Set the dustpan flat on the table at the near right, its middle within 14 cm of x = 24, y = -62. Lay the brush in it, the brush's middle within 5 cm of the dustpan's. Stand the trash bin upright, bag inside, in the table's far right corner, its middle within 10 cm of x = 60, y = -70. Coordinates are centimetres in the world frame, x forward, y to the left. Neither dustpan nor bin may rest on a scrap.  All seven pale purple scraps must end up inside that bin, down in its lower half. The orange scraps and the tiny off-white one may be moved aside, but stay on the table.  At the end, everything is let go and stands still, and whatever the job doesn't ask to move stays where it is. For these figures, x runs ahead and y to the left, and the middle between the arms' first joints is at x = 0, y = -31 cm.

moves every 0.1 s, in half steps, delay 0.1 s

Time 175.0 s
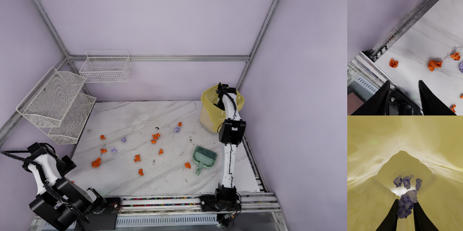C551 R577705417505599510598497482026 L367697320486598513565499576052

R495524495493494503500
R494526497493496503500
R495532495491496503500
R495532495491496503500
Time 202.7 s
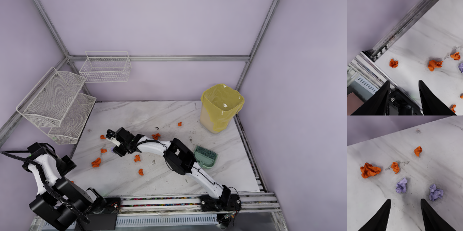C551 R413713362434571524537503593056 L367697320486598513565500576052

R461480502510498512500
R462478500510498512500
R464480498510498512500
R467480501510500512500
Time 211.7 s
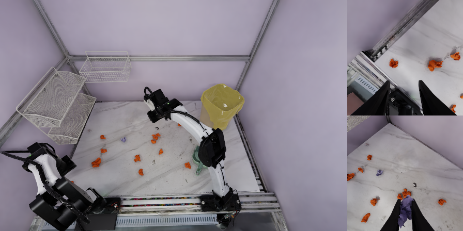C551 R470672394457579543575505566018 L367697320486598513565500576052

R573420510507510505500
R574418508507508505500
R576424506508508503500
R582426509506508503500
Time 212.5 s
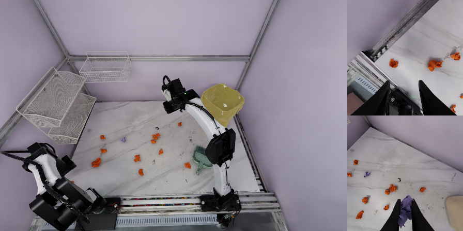C551 R493663403465580549584504553018 L367697320486598513565500576052

R569432499506506503500
R573434500508506503500
R573436498506506503500
R581436499506506503500
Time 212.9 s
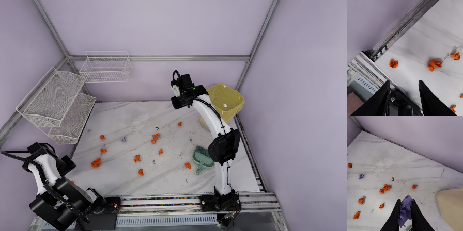C551 R504659407469580551588504547018 L367697320486598513565500576052

R567438497508504503500
R571448497506506501500
R572454495504506501500
R579446501504508503500
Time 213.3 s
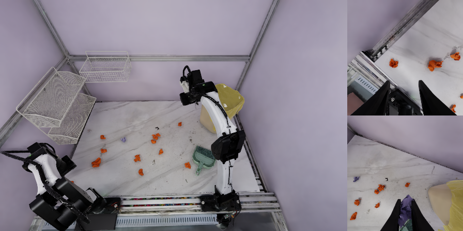C551 R516654410473580554592504540018 L367697320486598513565500576052

R565454498504506503500
R569468501502506500500
R568490503498506500500
R576492506496508499500
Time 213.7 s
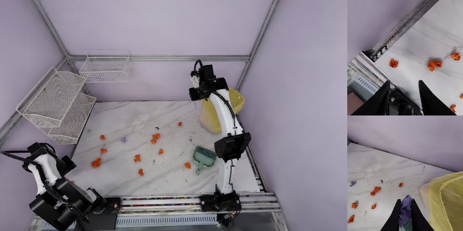C551 R529647412476578558594504533017 L367697320486598513565500576052

R562492508
R565498508498506500500
R566504507496506499500
R576506508496508499500
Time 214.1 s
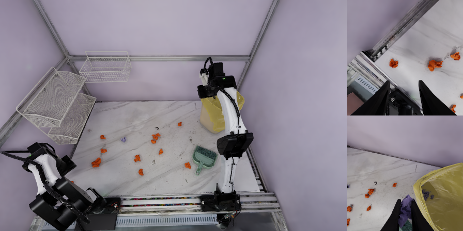C551 R541646415481578560597504525017 L367697320486598513565500576052

R562504508496506499500
R564514508494508499500
R564522508494508499500
R571530511492510499500
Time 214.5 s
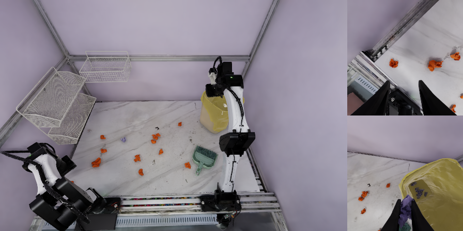C551 R552648418487579560598504517017 L367697320486598513565500576052

R558524507494508499500
R557536509492508499500
R553546509490508498500
R559556511486510498500
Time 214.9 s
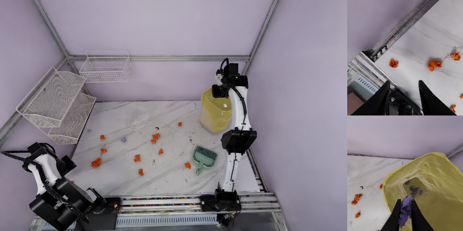C551 R563652420491581558599504510017 L367697320486598513565500576052

R547554512488508498500
R547566512486510496500
R542566505487512494500
R543572507485514494500
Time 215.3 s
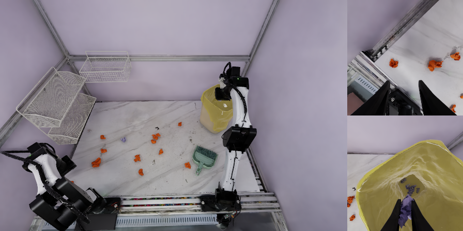C551 R570662422495586551600503504017 L367697320486598513565500576052

R537558508489512494500
R533568507489512494500
R532578501487514494500
R529588499483514493500
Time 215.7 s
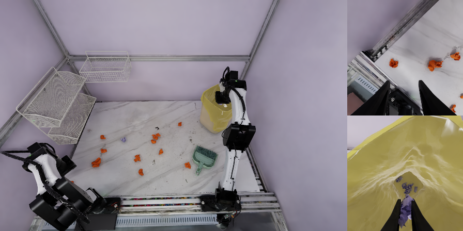C551 R573674423500590544600501498017 L367697320486598513565500576052

R524564500489512494500
R522568502489512492500
R519578495487510492500
R517594493483512491500
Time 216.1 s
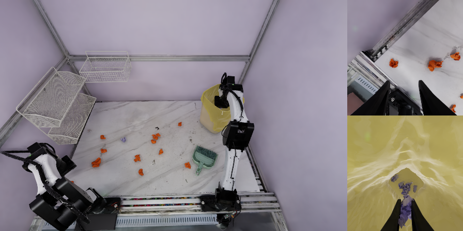C551 R576684423505592538600498493017 L367697320486598513565500576052

R515578494487510494500
R513576496487508494500
R509568493489506494500
R507566493489506494500
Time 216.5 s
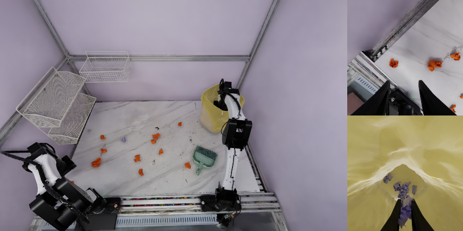C551 R578696423509594532599495489017 L367697320486598513565500576052

R504564488489504494500
R504550490491502494500
R502542490493502495500
R504534490493502495500
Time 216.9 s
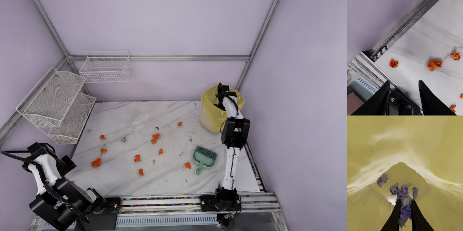C551 R579703422511595528599492487017 L367697320486598513565500576052

R502536488492502497500
R502536486490502496500
R503538484490502498500
R503536484490502496500
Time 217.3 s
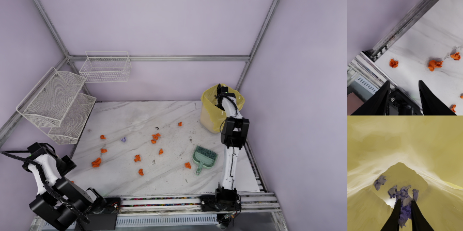C551 R579706423513595527599491486017 L367697320486598513565500576052

R501536484490502496500
R501532484492500497500
R498526486492500499500
R500520486492500499500
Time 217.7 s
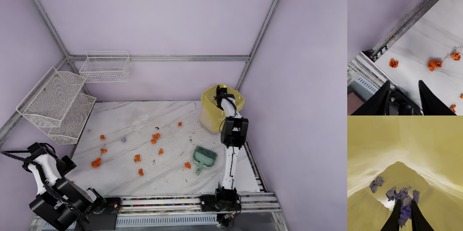C551 R579709422514596526598490486017 L367697320486598513565500576052

R500514486494500499500
R500512488
R500510488
R500508488
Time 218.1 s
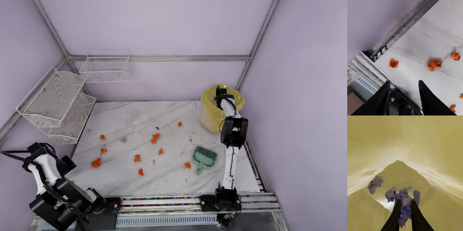C551 R579710422514596525598489486017 L367697320486598513565500576052

R500506490
R499502494
R499498496
R498496498
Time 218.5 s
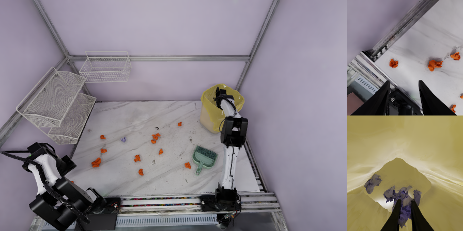C551 R579711421514596523598489486017 L367697320486598513565500576052

R500494500
R500492500
R500492500
R500492500
R500492500
R500492500
R500494500
R500494500500500500517
